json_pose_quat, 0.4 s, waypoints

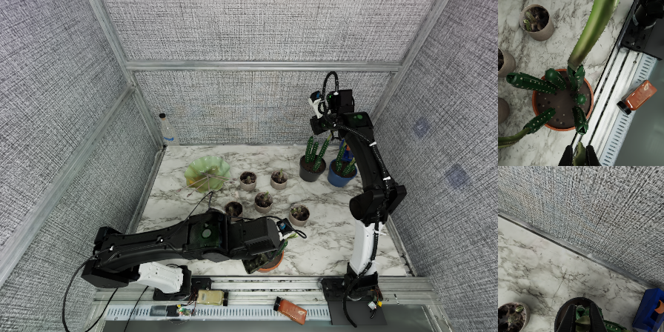R 550 -200 337, 76 20 -61, 38 -90 19, 11. L 57 26 277, 22 -45 -87, -91 -41 -2, 11. Camera -134 70 876, 64 0 -77, 0 -100 1
{"right": {"position": [0.550, -0.200, 0.337], "rotation": [0.002, -0.871, -0.219, -0.439], "gripper": 0.011}, "left": {"position": [0.057, 0.026, 0.277], "rotation": [0.133, 0.808, -0.529, 0.223], "gripper": 0.011}}

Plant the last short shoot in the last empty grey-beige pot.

{"right": {"position": [0.534, -0.206, 0.347], "rotation": [0.002, -0.872, -0.214, -0.440], "gripper": 0.006}, "left": {"position": [0.051, 0.042, 0.295], "rotation": [0.143, 0.804, -0.530, 0.228], "gripper": 0.008}}
